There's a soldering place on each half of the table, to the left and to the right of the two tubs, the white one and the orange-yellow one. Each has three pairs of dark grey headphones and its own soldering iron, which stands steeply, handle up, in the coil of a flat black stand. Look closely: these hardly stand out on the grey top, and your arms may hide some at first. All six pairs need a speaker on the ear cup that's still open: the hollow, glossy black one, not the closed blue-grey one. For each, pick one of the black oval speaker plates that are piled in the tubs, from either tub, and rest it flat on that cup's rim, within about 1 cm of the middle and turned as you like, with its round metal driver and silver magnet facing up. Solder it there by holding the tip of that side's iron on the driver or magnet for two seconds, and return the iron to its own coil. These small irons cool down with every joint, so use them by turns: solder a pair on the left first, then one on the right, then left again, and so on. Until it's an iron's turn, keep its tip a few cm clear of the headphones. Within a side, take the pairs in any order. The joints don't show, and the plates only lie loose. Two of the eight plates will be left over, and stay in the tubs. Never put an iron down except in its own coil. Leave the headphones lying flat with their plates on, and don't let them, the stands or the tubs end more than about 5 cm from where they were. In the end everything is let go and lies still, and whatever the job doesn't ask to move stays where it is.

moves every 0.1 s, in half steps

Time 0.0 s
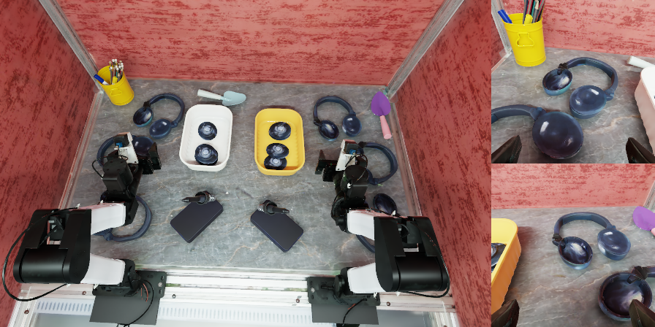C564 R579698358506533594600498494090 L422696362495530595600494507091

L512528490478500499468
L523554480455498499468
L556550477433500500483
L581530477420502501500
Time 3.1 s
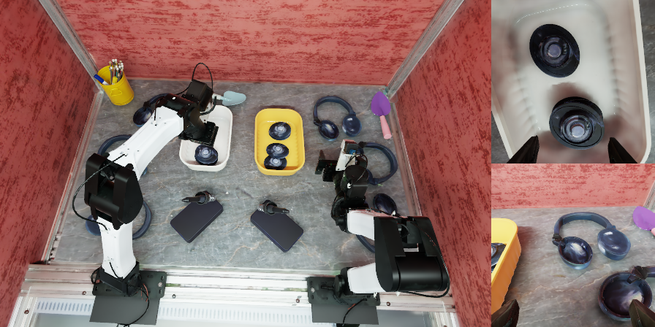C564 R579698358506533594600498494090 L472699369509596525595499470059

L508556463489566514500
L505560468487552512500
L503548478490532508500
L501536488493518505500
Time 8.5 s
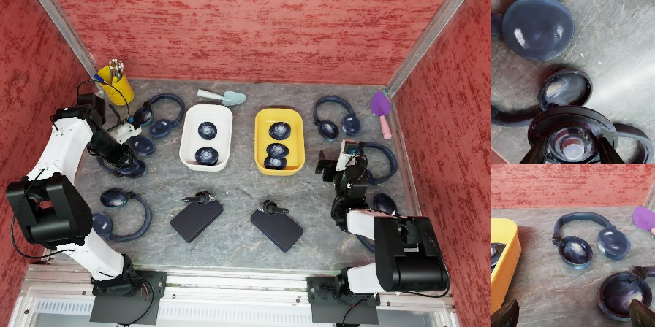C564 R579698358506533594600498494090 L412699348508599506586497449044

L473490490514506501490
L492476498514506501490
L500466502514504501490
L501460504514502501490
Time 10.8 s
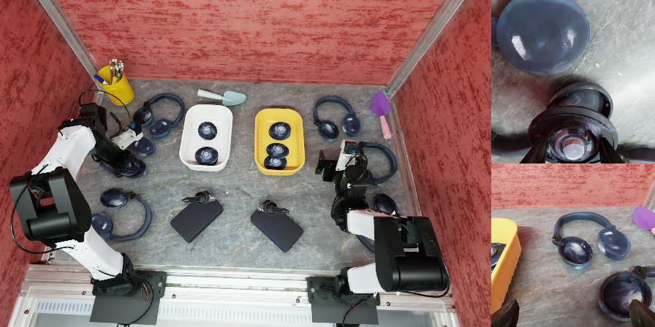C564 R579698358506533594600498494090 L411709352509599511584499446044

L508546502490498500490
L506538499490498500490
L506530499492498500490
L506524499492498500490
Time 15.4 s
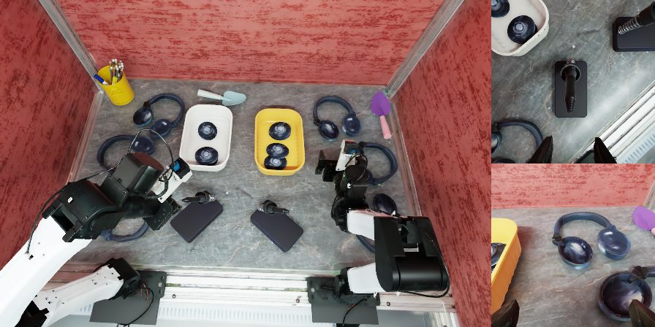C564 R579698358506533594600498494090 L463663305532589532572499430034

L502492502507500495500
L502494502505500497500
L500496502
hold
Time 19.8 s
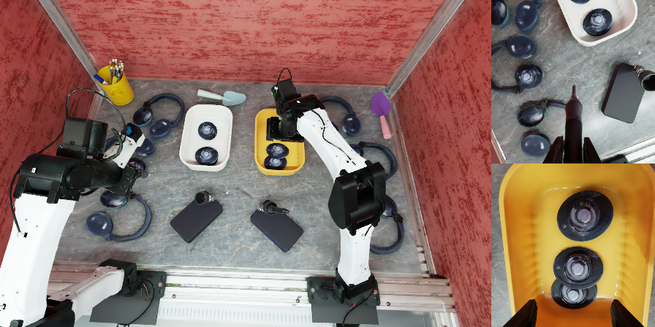C564 R534696371494596528600507498059 L435661324512592538590506458016

L400526603485490513490
L396524604485494511490
L403532591482496508490
L413538579480498506490
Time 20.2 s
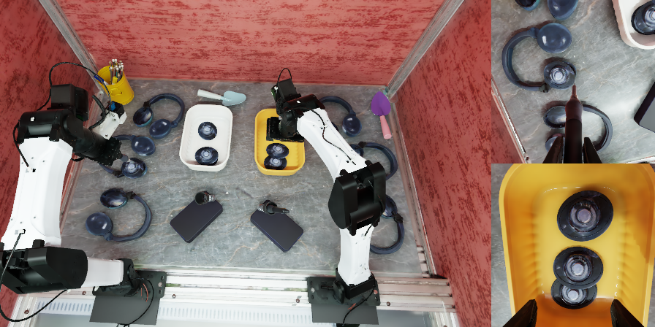C564 R534696371494596528600507498059 L418668341504596527594506466016

L441540555481500504490
L459536538484502501490
L480524516488504499490
L489514506490504498490
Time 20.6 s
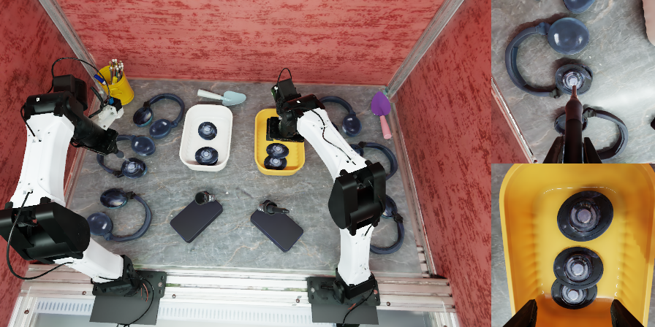C564 R534696371494596529600507498059 L412676349503598518594504466016

L494500499
L495494497
L495492495
L495492493
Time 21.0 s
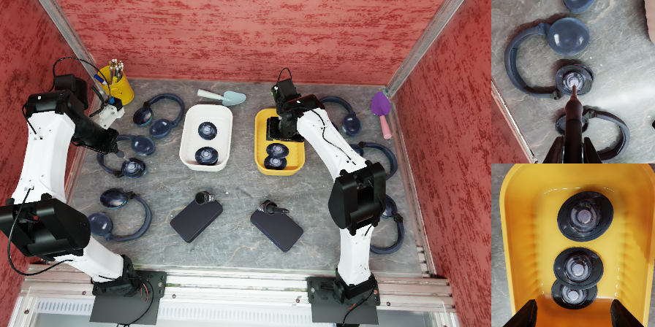C564 R534696371494596529600507498059 L411677349503598518594504465016

L497492493
L497494493
L497496493
L499498494
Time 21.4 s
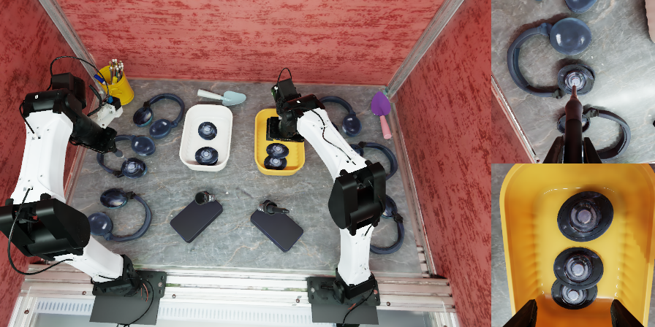C564 R534696371494596529600507498059 L411676349502598518594504465016

L501500494
hold
hold
hold
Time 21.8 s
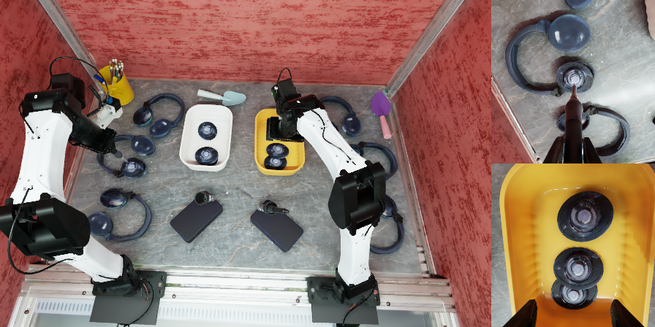C564 R534696371494596529600507498059 L410676349503599516593503465016

hold
hold
hold
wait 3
R500512490488492499500 L500504500
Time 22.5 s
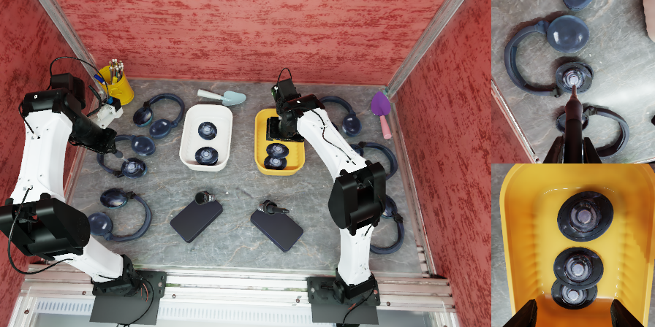C564 R534696371494596529600507498059 L411676349504599516593503465016

R502524480476486499500 L500508500498500500490
R502548480462480498500 L500514502494500501490
R503578476449476497500 L500522502492500500490
R509602479446478496500 L499530504488500499490
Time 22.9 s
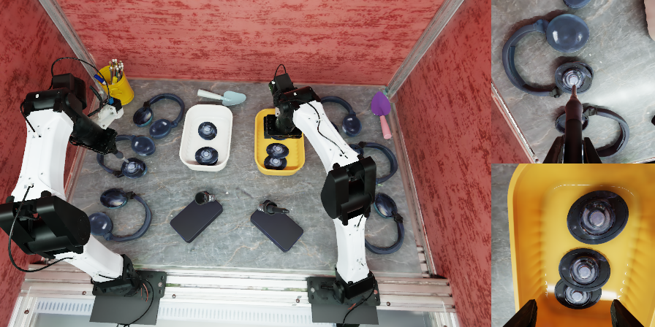C564 R532699373491598518600508506059 L411677349504599515593502465016

R513608478448482495500 L499532506488500499490
R513588478460488495500 L499530506490500500490
R511568480472492496500 L499524506492500500490
R511540478480496498500 L499516504
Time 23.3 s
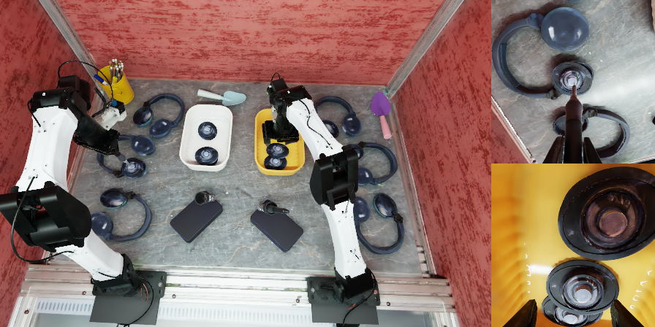C564 R532712373493600503599507510059 L411682350505599510593499464016

R510522484486498499500 L499514504
R509516486490500500500 L499510504
R510518484488500499500 L499510504
R512522482488500497500 L500510502
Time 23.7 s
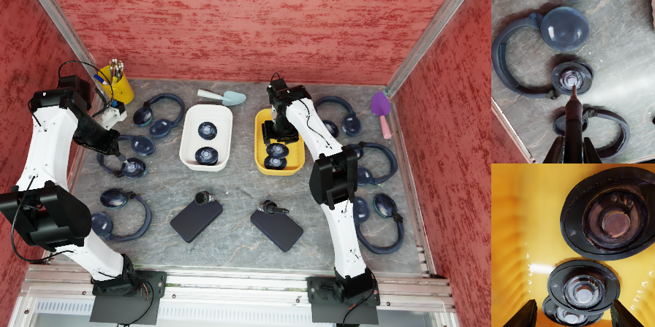C564 R532711373492600503599508511059 L411682350505599509593499464016

R512522484488500497500 L500510502
R509520486490500498500 L500510502
R507520485490500498500 L500510502
R504512489494500499500 L500510502
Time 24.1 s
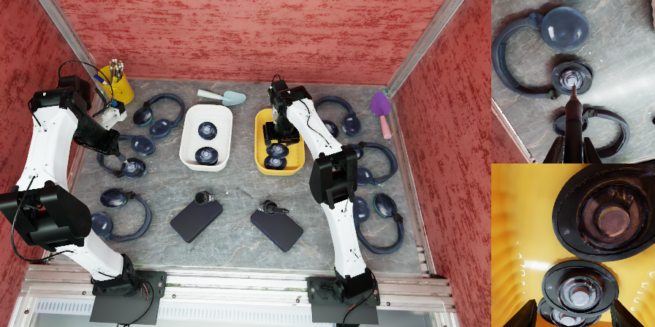C564 R533713373492600500599508510059 L411682350505599509593499464016

R502508492 L498510500
R501504496 L498510500
L498510500
L498510500
L498510500
L498510500
R500496502 L498510500
R500496502 L498510500
R500496502 L498510500
R500496502 L498510500
R500496502 L498510500
R500500500 L498510500
R500502500498500500500 L498510500
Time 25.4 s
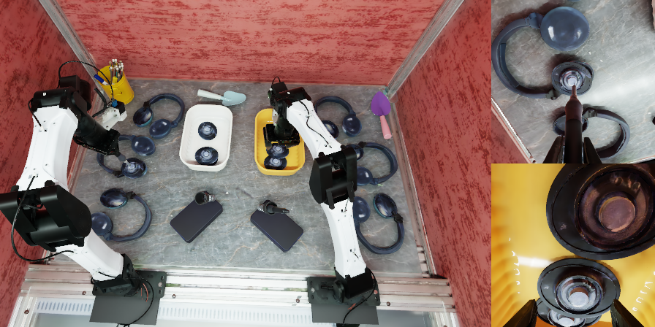C564 R533715371493600497599507510059 L411682350505599509593499464016

R502510498 L498508500
R502516498496500499500 L498510500
R504526499494500499500 L498506500
R507536495492500498500 L498504500
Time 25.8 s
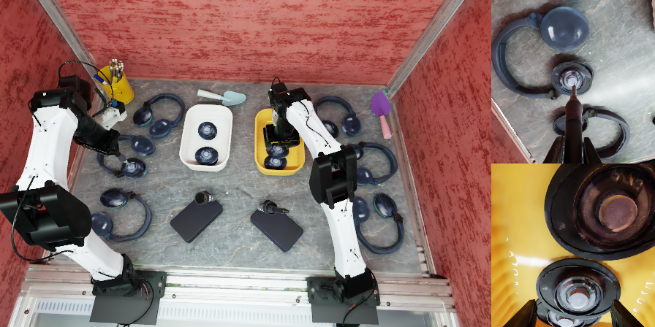C564 R534716371493600496599507510059 L411682350505599509593499465016

R507538495492500498500 L499490496504498501490
R505532495492500498500 L500474490508498502490
R503524497 L501446484518500504490
R502518498 L503418478527500506490
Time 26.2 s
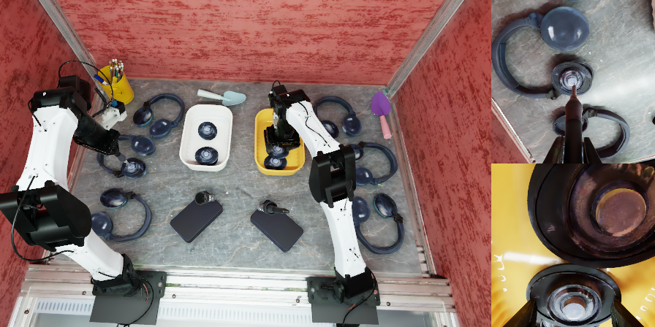C564 R534718370494600494599507510059 L411681349505599510593499464016

R500520500 L512392466538500506490
R500518502 L519374459544502505490
R502520502498500500466 L542380437541508499490
R502518502498500500466 L564394424535512491490
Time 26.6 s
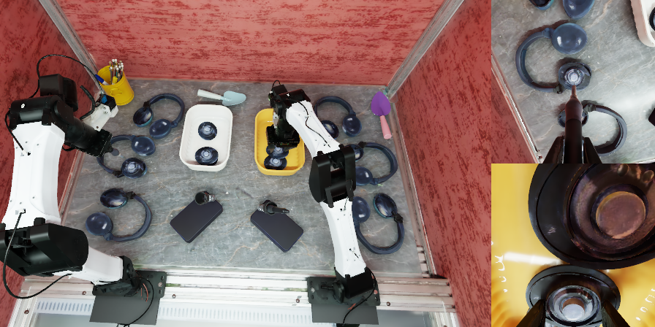C564 R534718370494600494599507510044 L412668345502597526593508465016

R500518498497500497481 L593414399528520484490
R501518496497500497482 L613422385525524477490
R503512497498500498482 L623426377524526473490
R502506498 L623426375524524473490
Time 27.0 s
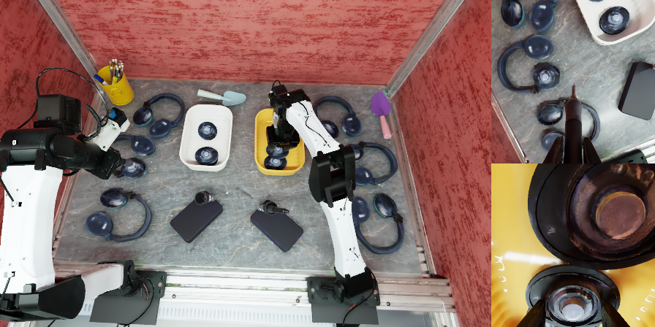C564 R534718370494600494599507510043 L429655328514592538588506452016

R504480499507500495490 L622438381527522471490
R504452499513500495490 L619450385527520471490
R504406501524500495490 L610472397525516471490
R505360507536500495490 L600486417524512473490
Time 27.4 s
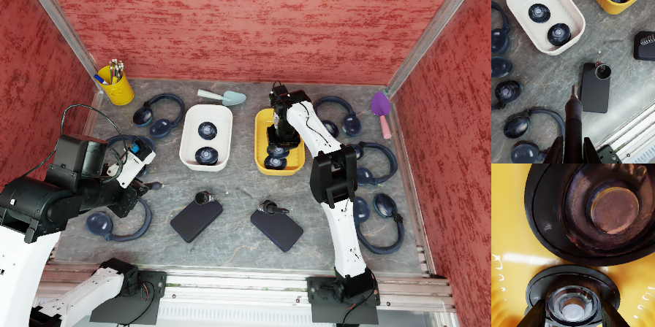C564 R535717370495600496599506510043 L450651308532586541577502436016

R509322526550500496490 L578506449521506478490
R507294544563498501490 L562518479518502481490
R529308566567496504490 L538518506513496486490
R549336584566494506490 L524514520512494490490
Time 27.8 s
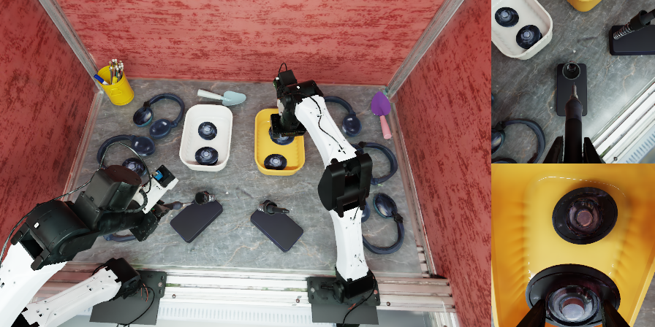C564 R537697375495598517599503513043 L459659301537584539572500431016

R588386585553492503490 L514496519513494488490
R622418578541494501490 L507486514512496490490
R646448546523492497490 L504476509513496488490
R650464518511490494490 L503476507512498490490
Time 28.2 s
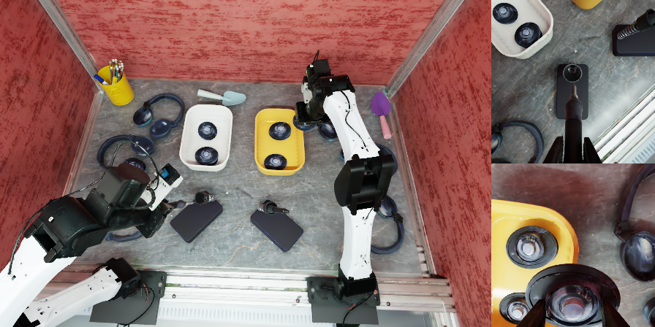C564 R558694385496596526599501512043 L460661302536585538573500432016

R636478503501488494490 L501474506512498490490
R623486498497488493490 L501474506512498490490
R590496499497490495490 L501474504514498491490
R565504502497492497490 L501476504512498490490
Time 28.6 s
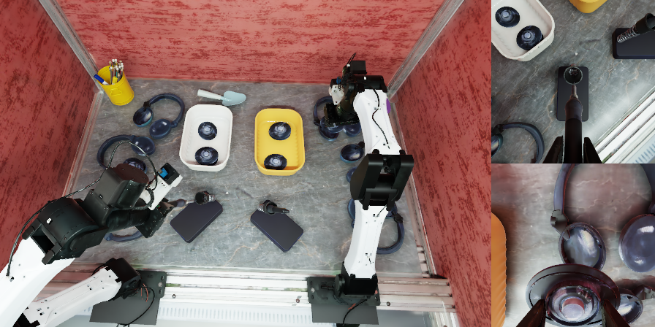C564 R580698384498598521599499513043 L460660302537583541573500432016

R530496502500494500490 L500480502510498492490
R509482508504496501490 L502490502505500495490
R494466509508496502490 L502498502
R492458510510496500490
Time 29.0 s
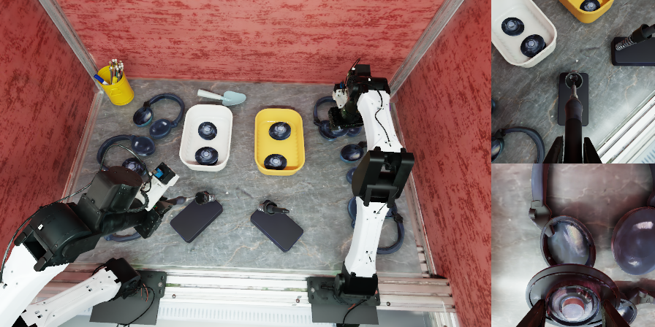C564 R584702384498598517599499514043 L461658303540581544574501432016

R492458509510498500490
R492460507510498500490
R492462507510498500490
R492462507510498500490
R494462507510498500490
R494464507510498500490
R494466507510500500490
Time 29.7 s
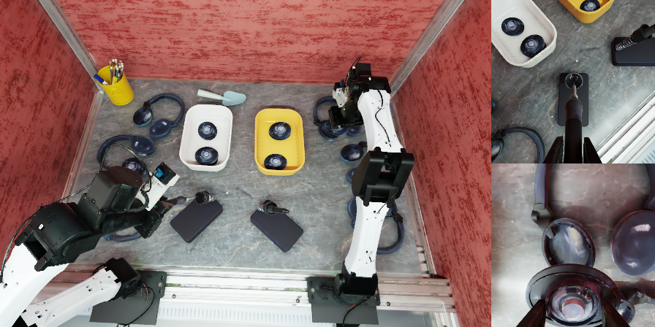C564 R584701385498598518599499515043 L461658303540581544574501432016

R495470503508500502490
R497474503508500502490
R500484502
hold
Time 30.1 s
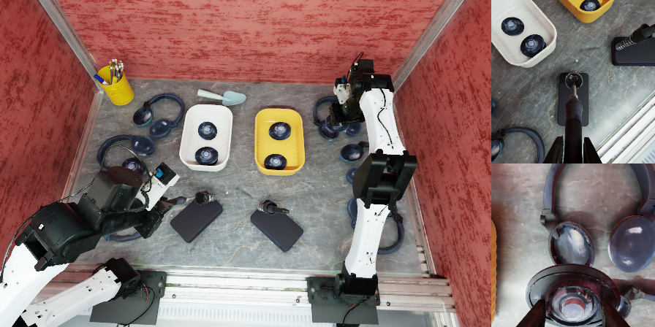C564 R583696385498597522599499516043 L461658303539581544574501432016

R502508500
R502512500
R502512498
R502512498
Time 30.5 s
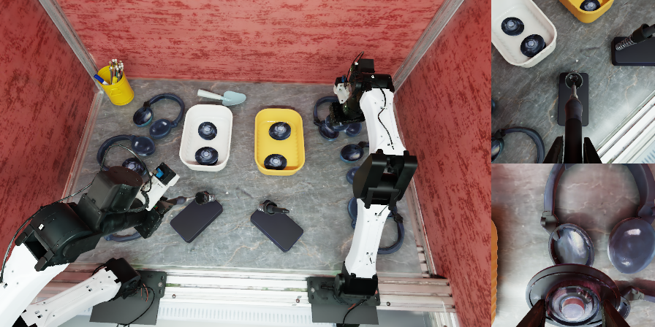C564 R583696385498597523599499516043 L461658303539581544574501432016

R502512498
R502510498
R500508498
R500506498
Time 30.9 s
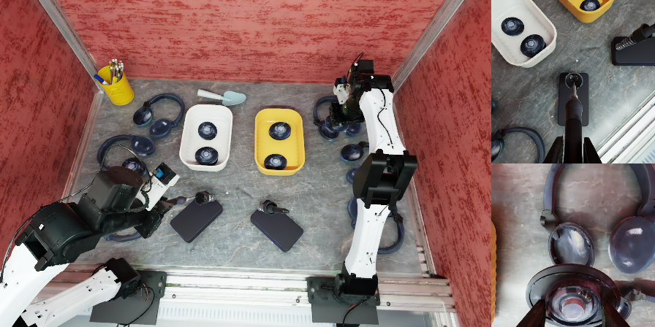C564 R583697385497597522599499516043 L461658303539581544573501432016

R500504500
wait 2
R500510510 L503502503
R498518518502500498490 L505504505
R496540528 L510514510
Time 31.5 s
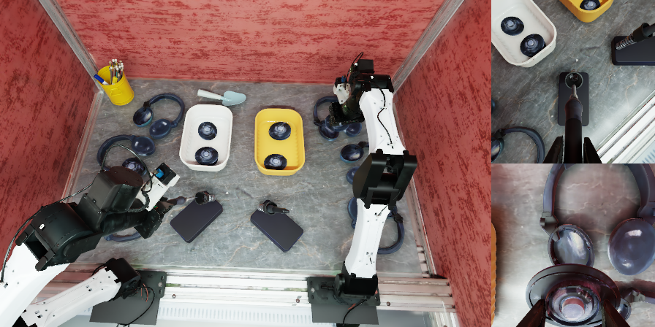C564 R583697386498597524599499516043 L461659303539581543573501432016

R495562534 L515522516498498502490
R493582533496500499490 L519530518497500503490
R492590529492500500490 L520530523497498503490
R491572521492500500490 L520532521497498503490
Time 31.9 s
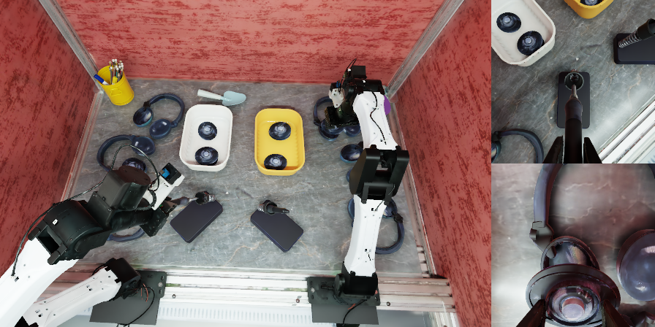C564 R582708389497598520599499516043 L462663304538583542573501432016

R493552515 L520530521497498503490
R494532507498502500490 L517522518
R495522505 L515516516500498500490
R496522501 L513514515
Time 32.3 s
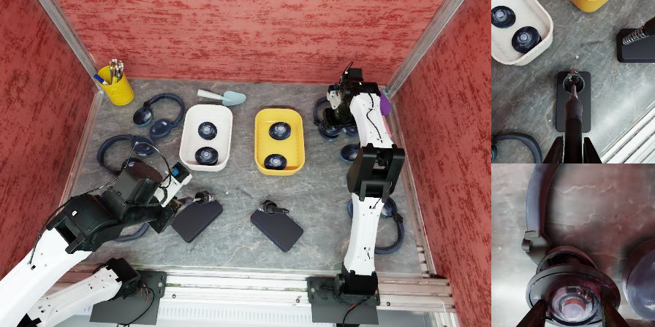C564 R582712391497598520599500516043 L464668307536584540573501432016

R494520499 L513516515
R495518497 L513518515498498502490
R495518497 L512516513
R495518497 L510512510
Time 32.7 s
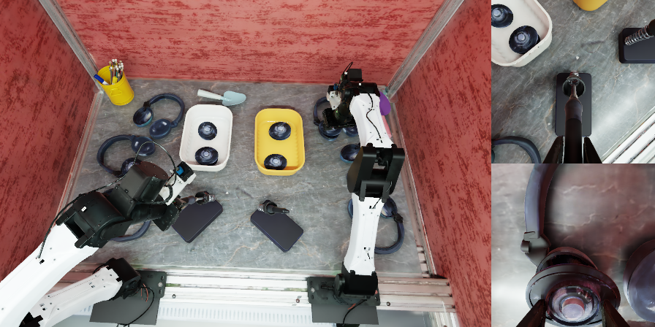C564 R582712391497598520599500516043 L465671308535585539573501432016

R497516497 L507512508498498502490
R498516498 L505506505
R500514498 L505504505
R503510497 L503502505
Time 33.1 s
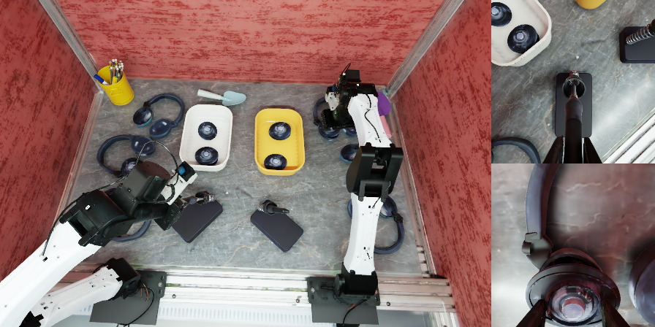C564 R581714391497598519599500516043 L466672308535585538573501432016

R502504498 L503502505
L503502503
L503502503
L503500503
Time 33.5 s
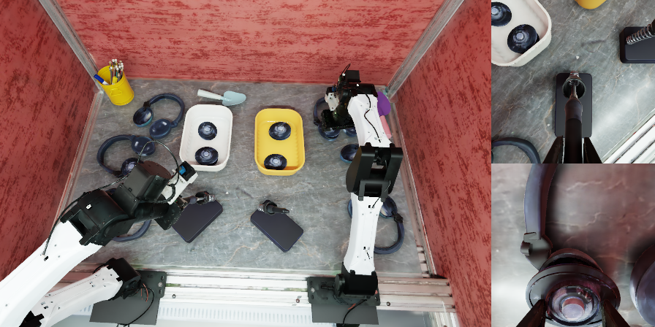C564 R581714391497598519599500515043 L466672309535586538573501432016

hold
hold
hold
hold
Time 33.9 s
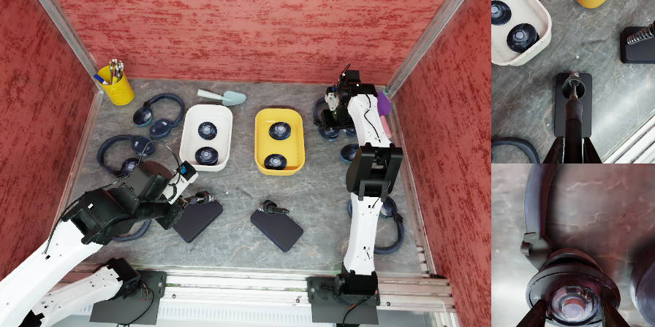C564 R581714391497598519599500515043 L466672309534586538574501432016

hold
R500500498498500500518 L502498502
R500500498498500500518 L503500505
R500498500498500500515 L507502508
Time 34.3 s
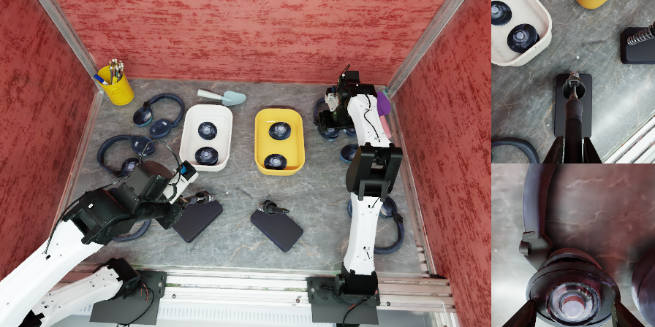C564 R581715390497598518599500515060 L466672309534586538574501433016

R500494500 L508506510502502498490
R499476504504500501500 L510512512
R499460504508498500500 L512518513
R498424508518498500500 L513530515498502502490
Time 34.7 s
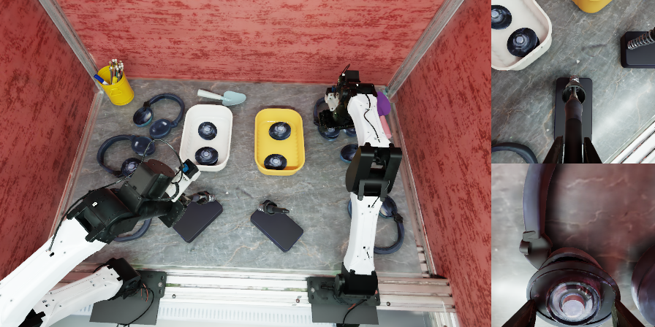C564 R581715390497598518599500515060 L468673311535585539574501433016

R497390514527496500500 L517536518
R485358495535492499473 L517538518497502503490
R476338480541486501473 L519548518495502505490
R457350435536478504485 L519550518495502505490
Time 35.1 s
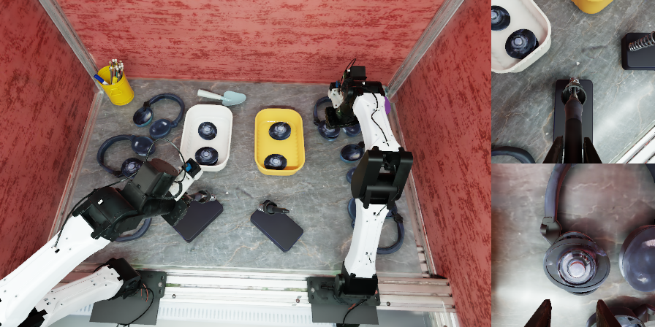C564 R580701386497597526598499517034 L469676312534586538574501432016

R440368416534472505500 L517554518495502505490
R430398387525468507500 L512528513
R425412375521464509500 L503504505502502498490
R426418367518464510500 L500500500
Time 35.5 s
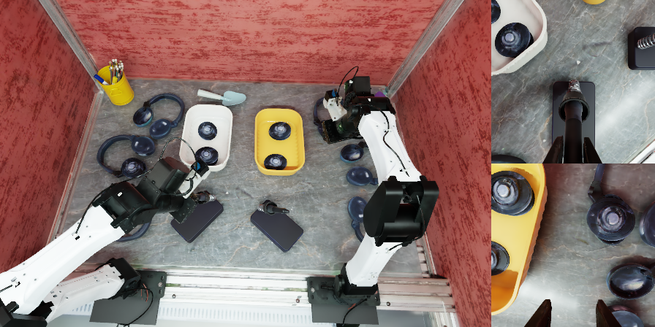C564 R570688365490595531595500531034 L471681314532588536574501432016

R425420363518464510500 L497504497
R426422359518466510500 L497504497
R427428353514466511500 L497504497
R431432348510466510500 L497504497
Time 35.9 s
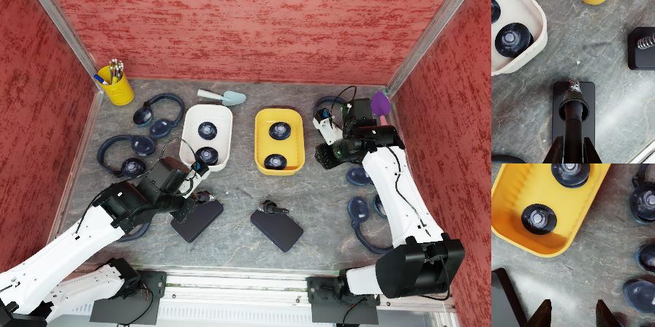C564 R559677342481592535589501546034 L471681314532588536574501432016

R433438346508468510500 L497504497
R434444342506470510500 L497504495
R436446343507472508500 L499504496
R438450352506474510500 L499502496
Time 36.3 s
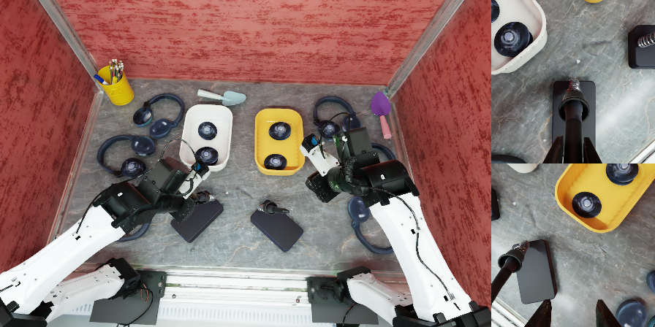C564 R549667322473589536580501560034 L471682314532588536573501432016

R442454363509478508500
R452472391507484508500
R460486418507488506500
R477504454503496505500
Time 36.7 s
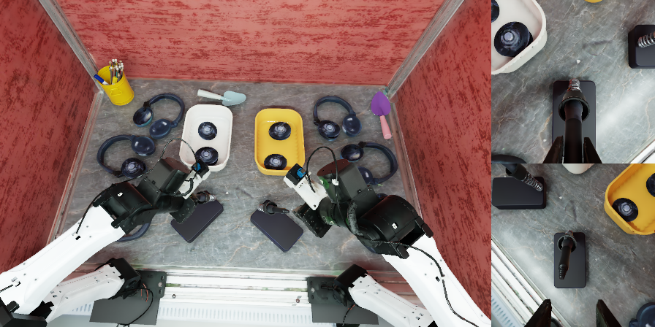C564 R537661302463586534568501573034 L471682314532588536573501432016

R486514479502500502500
R497512495
R500502502505504503500
R499494504507502506500
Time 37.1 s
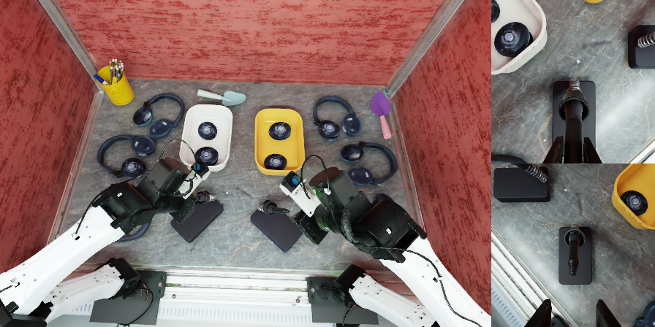C564 R536664298464588531568502573034 L471682314532588536573501432016

R497492505509502506500
R497492505509502506500
R497490505509502506500
R497490503507500506500
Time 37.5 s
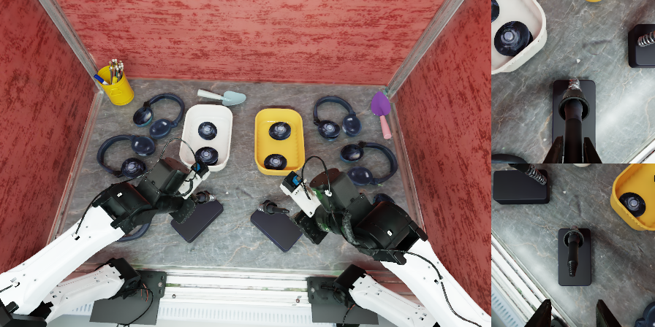C564 R536663299463587533568501573034 L471682314532588536573501432016

R497492503505500505500
hold
hold
hold
